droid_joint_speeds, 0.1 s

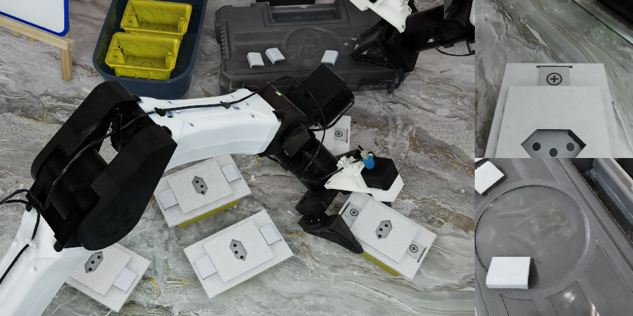R joints -1 133 107 -41 -45 -59, 525 -206 78, 29 70 -65, 92 -40 -2, 26. L joints -50 139 105 -33 56 63, 227 -185 49, -50 -70 -52, -81 59 -2, 77. Camera -110 3 746, 54 -1 -84, -1 -100 1

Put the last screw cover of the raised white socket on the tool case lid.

[0.00, 0.00, 0.00, 0.00, 0.00, 0.00, 1.00, 0.00, 0.00, -0.01, 0.02, 0.01, 0.00, 0.60]
